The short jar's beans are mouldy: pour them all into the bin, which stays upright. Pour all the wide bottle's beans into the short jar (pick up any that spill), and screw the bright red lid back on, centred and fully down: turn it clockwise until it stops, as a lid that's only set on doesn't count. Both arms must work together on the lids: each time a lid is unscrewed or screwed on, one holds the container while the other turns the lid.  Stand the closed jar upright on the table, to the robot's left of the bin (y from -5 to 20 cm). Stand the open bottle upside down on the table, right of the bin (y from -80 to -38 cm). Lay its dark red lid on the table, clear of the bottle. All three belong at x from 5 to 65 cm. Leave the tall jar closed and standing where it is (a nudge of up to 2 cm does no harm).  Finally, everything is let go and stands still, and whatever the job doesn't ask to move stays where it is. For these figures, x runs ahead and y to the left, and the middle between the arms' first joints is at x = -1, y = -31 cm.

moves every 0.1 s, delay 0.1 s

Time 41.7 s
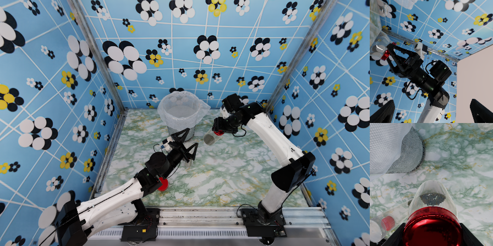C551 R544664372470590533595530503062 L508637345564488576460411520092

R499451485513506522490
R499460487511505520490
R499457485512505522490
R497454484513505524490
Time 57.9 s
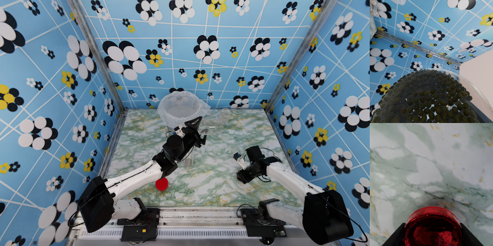C551 R581719332487598517585502553062 L521635361563489577460410520074

R502512498499500497490
R503515497498500497490
R503515496498500497490
R503512496498500497490
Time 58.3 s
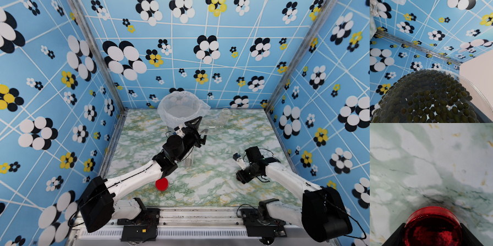C551 R581721333488598517585502553062 L521635361563489577460410520074

R503509497499500497490
R503507497499500497490
R503507496498500497490
R503507495498500497490
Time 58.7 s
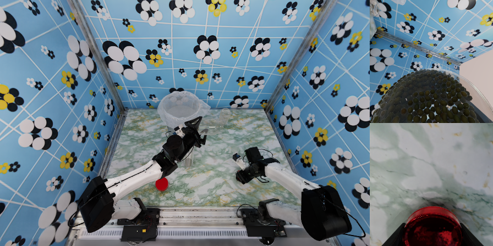C551 R581722333487598518585501553062 L521635361563489577460410520074

R503506495498500497490
R502505495498500497490
R502503497
R501502498
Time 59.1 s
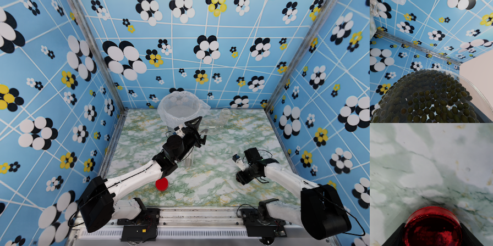C551 R581723332490598516585500553062 L521635361563489577460410520074

hold
hold
hold
R500501499499500500532 L506496503501505504490
R500501499499500500532 L512492505501511507490
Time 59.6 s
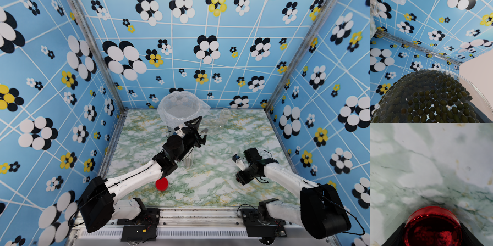C551 R581724332490598516585500553064 L521635361563489577460410520074

R500489501500500501526 L518489506502517511490
R499478501 L521492504502521514490
R497469514504501503500 L523499500502523516490
R495463530510501506500 L523506497501524517490
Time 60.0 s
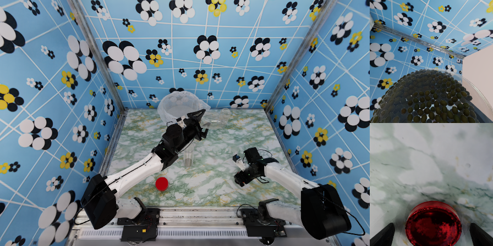C551 R582722332491598515585500552092 L525627365572490568467408521074

R494468531511502507500 L519510495500520515490
R494473534512502508500 L516510494500519514490
R493474539514501509500 L514509494500518513490
R492471549517501510500 L513506496501518512490
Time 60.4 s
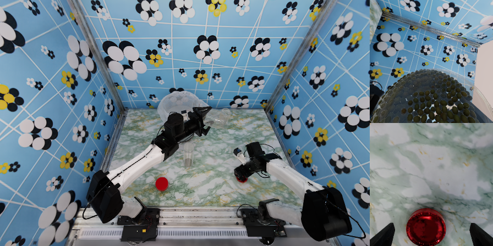C551 R581715339487596524586499550092 L530626366584498554482405524074

R493476541514500508500 L509507496500514509490
R493476544515500508500 L508508495500515509490
R493476546516500508500 L508509495500516509490
R493473554519500509500 L508506497501517509490
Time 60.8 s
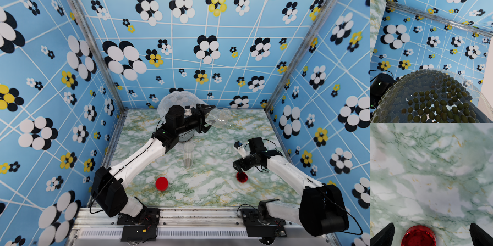C551 R579711349482592534588499548092 L533625366590503543492404525074

R493474545517499508500 L505506496501514508490
R493473548518499509500 L505507494501515508490
R493473551519500509500 L505507493501516508490
R494472558520500510500 L505506495501517507490
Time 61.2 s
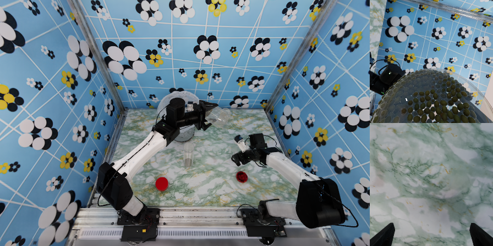C551 R578708360477587544588499547092 L535624367595508531500403524074

R495474547518500508500 L503508495500514506490
R496471549519500509500 L503510493500515506490
R496469552521500510500 L503509493500517506490
R497468558522500511500 L503507494501518506490
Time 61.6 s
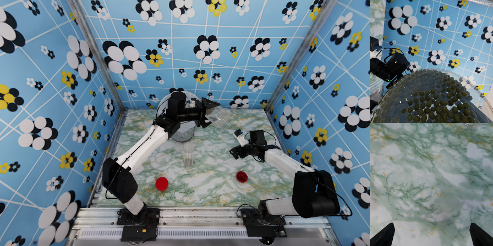C551 R577706371473580554589499546092 L536623367597511519507403522074

R498465561523500512500 L502508494500520505490
R499460561525500512500 L501510492500521505490
R500458558525499511500 L501511490499521504490
R501455557526499511500 L500512490499519503490
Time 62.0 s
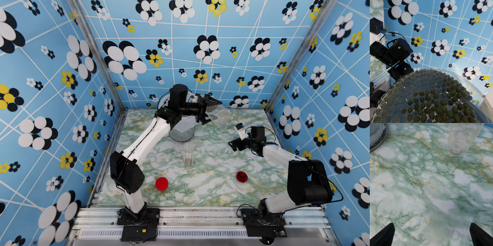C551 R578703384467569565590501544092 L538622368599514504513402518074

R502454557526499511500 L499511489498518502490
R503453554526499510500 L498510489498517502490
R503453554526498510500 L497508491498513501490
R503453555527498510500 L496508492498509501490
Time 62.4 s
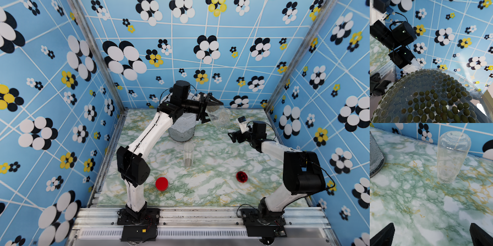C551 R578697398463554575590502543092 L539623367598515490516402515074

R503454553526498510500 L496509493497506501490
R500457551526497509500 L497507495497504501490
R498460547525497509500 L497507496498503501490
R497462543523497508500 L497507497498503501490
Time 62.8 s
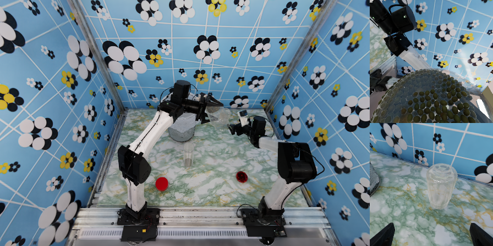C551 R578692412458538583590502544092 L538623366598515486517403515074

R498465536521497507500 L498506498498502501490
R497468530519497506500 L498505499
R497470525517497505500 L500505500
R497474521515498504500 L500504500
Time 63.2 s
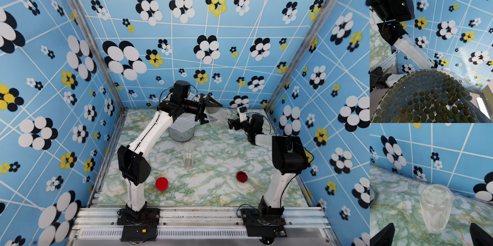C551 R577690421455524586589503546092 L537624365597515484518403515074

R498477518514498504500 L501503500
R499478516513498503500 L500503501
R498479515512498503500 L500503501
R498479515512498503500 L500503501
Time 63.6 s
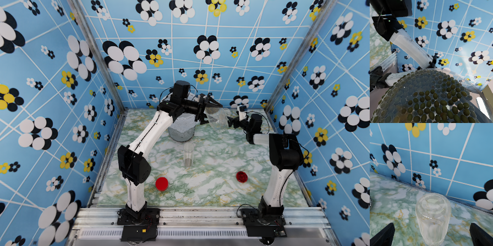C551 R577689425454517587589503546092 L537624365597515483518403515074

R497479514511498503500 L500503501
R497481511510498502500 L500502500
R498482508509498501500
R498481506508498500500
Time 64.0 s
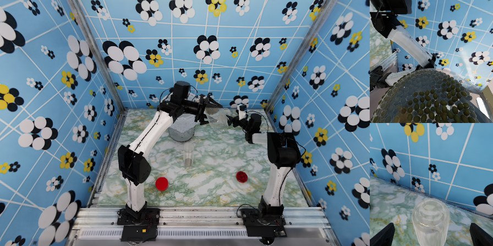C551 R577689428454513588589503546092 L537625365597516483518403516074

R498482506508498500500
R498483506507498500500
R498483506507498500500
R499486504506498500500
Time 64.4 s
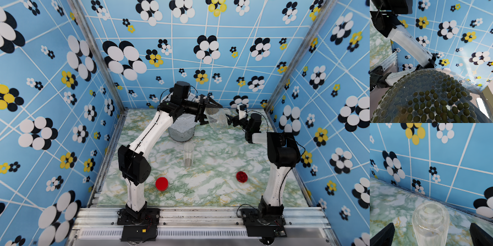C551 R576687428453511588588502547092 L537625365597516483519403516074

R499492502504499500500
R500498501
hold
hold
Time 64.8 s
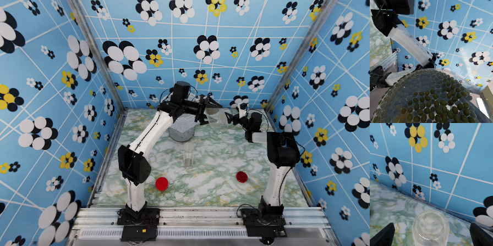C551 R576684429452507587588500548092 L537625365597516483519403516074

hold
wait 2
R499506504
R496513508
R493521512
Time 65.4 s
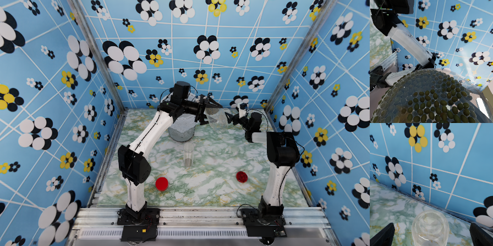C551 R576684430452506587588500548092 L537625365597516483519403516074

R491526513
R489525513
R490521514
R494512510
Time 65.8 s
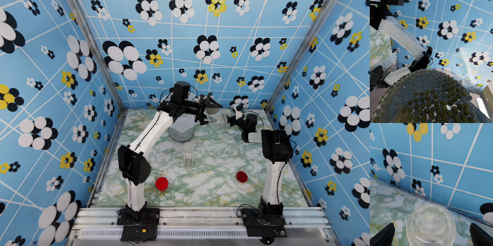C551 R573693434451508587587501550092 L537625365597516483519403516074

R495509509
R496509508
R495509509
R495511507
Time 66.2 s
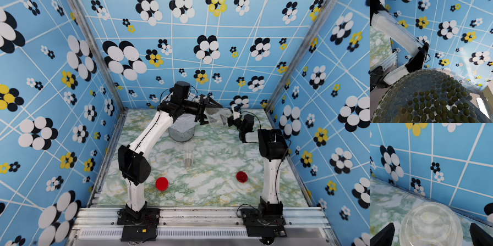C551 R571697437451507587587500549092 L537625365597516483518403516074

R496510506
R497508505
R497507505
R497508505
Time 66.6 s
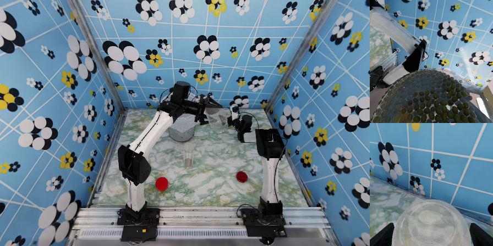C551 R570700439451507587587500549092 L537625365597516483518403516074

R496509505
R497507503
R498504502
R499502501
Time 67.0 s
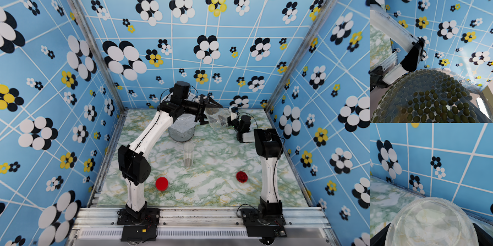C551 R569702440451507587587500549092 L537625365597516483518403516074

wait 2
R499502500
R499502500
hold
R500502500
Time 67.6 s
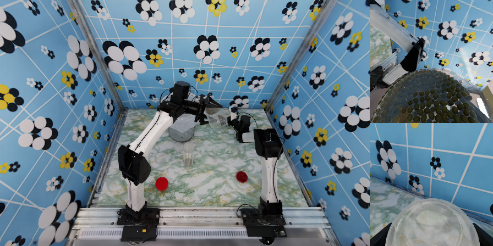C551 R569702440452507587587500549092 L537625365597516483518403516074

R501502500
hold
hold
hold
R500501499499500500460
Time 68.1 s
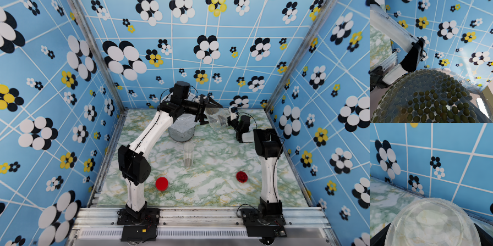C551 R569702440452507587588500548092 L537625365597516483518403516074

R500501499499500500460
R500501499499500500460
R500501499499500500460
R500501499499500500460
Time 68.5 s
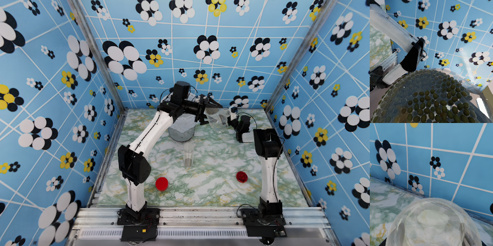C551 R569702440452507587588500548067 L537625365597516483518403516074

R500501499499500500460
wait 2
R500489499
R500478498498500501490
R499470494493500505490
R498463489489500508490
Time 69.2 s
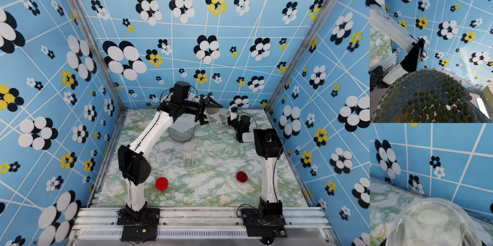C551 R569702440452509587588502548067 L537625365597516483518403516074

R497459483486500512490
R496459480484500514490
R494466476481500515460
R493474473479500516460
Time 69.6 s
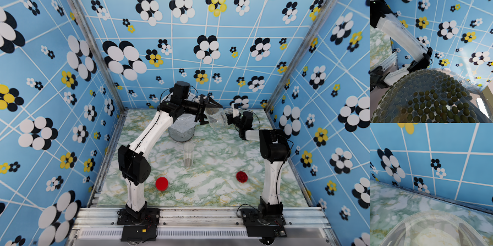C551 R569694436452517586587518545064 L537625365597516483518403516074

R492480470477500517460
R492483468477500517490
R492483466477500517490
R491483465477500517490
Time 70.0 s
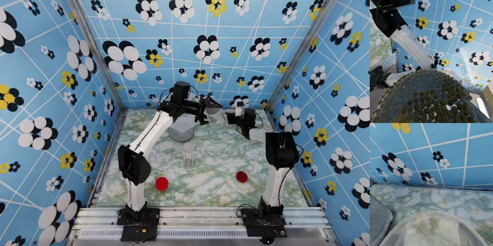C551 R568691428451529582584541536064 L537625365597516483518403516074

R490484464477500517490
R490485464477500516490
R489488463477500516490
R489489462476500516490
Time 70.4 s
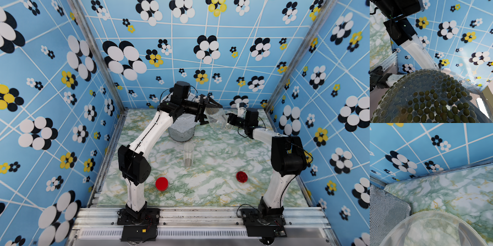C551 R567689418448540575577560521064 L537625365597516483518403516074

R489490461476500516490
R489490461476500517490
R489490460476500517490
R489490460476500516490
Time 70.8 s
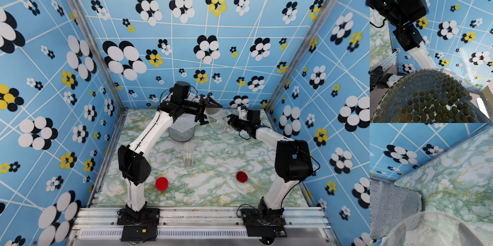C551 R565689409444550566567574502064 L537625365597516483518403516074

R489490460476500516490
R490489459477501516490
R490489459477501516490
R491488459476501516490
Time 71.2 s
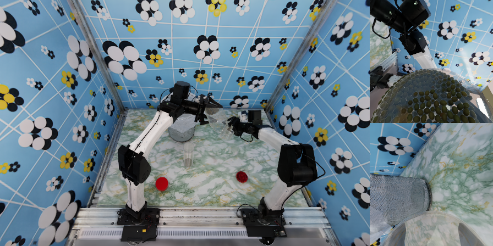C551 R562689398438556555556581480064 L537625365597516483518403516074

R491488459476502516490
R491488459476502516490
R492486458476503515490
R492486458476503515490
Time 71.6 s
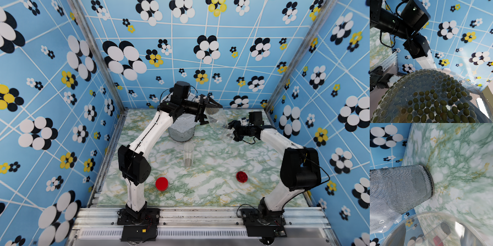C551 R560689388432560543544580458064 L537625365597516483518403516074

R493486457475504515490
R493486456475504515490
R492486456474504515490
R492485456475504515490
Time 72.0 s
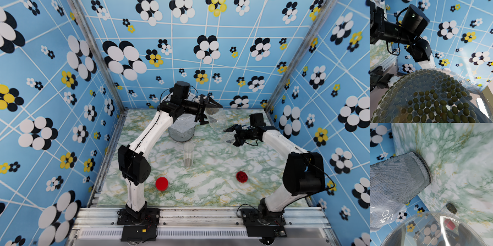C551 R558688377427561532532571437064 L537625365597516483518403516074

R492483456474504515490
R492483455474504515490
R491481455474504516490
R491480455473504516490
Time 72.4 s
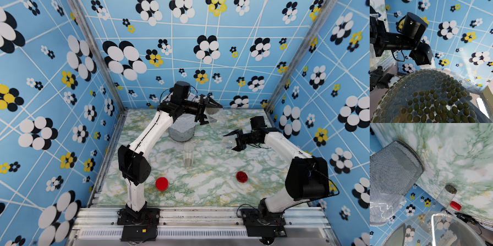C551 R556686366422559521521556420064 L537625365597516483518403516074

R490478455473504516490
R490477456473504515490
R490475456473504515490
R490474456472504515490
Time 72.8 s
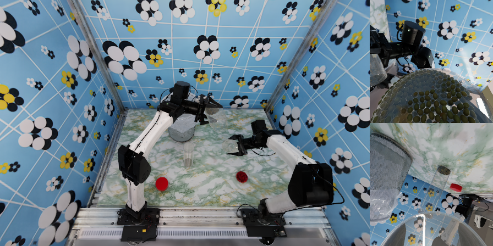C551 R554683355417554511511536407064 L537625365597516483518403516074

R490472457472504516490
R489471457471504516490
R488469458471503516490
R488467458471503517490
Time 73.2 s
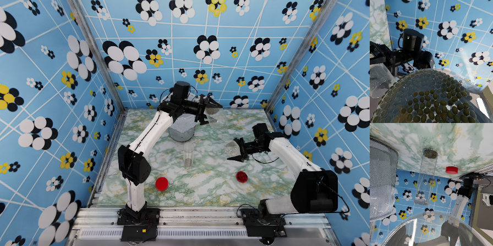C551 R552678345412547503504513401064 L537625365597516483518403516074

R488465460470502517490
R489464460470502517490
R490462463469502517490
R491460464469502517490
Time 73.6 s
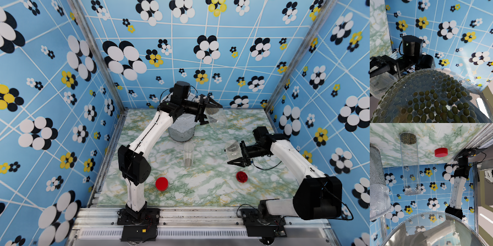C551 R549671336407536495501489401064 L537625365597516483518403516074

R492461467471502516490
R493462470473503515490
R495469477480502512490
R497476484486502509490
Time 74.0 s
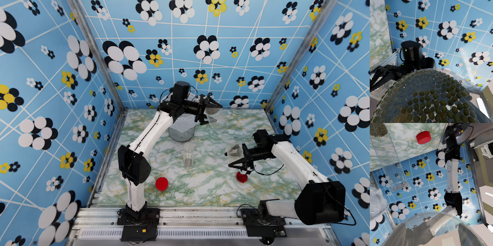C551 R547663328404525490501467406064 L537625365597516483518403516074

R498483489490501507490
R499486492493501506490
R499487492494501506490
R499487493495501506490
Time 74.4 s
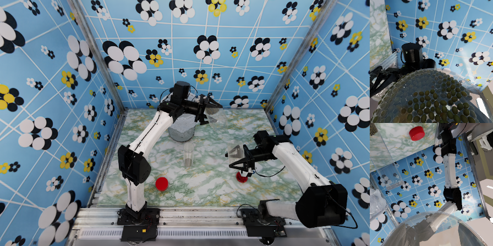C551 R546661327403522489501461408064 L537625365597516483518403516074

R499489494496501505490
R499492495498500503490
R500496497
hold
